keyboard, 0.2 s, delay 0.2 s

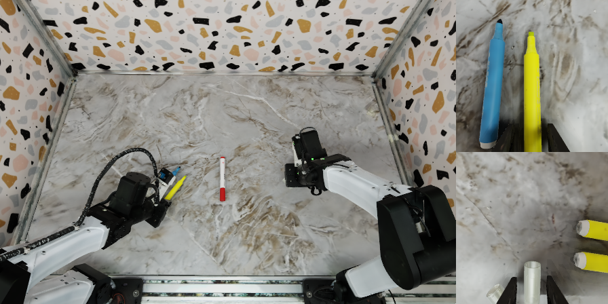R 210 801 349, -3 94 35, 100 1 5, 29. L -183 803 271, 32 82 48, 83 0 -56, 30. Camera 819, 0 88 47, 100 0 0

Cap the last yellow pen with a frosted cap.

R> x29 L> x30
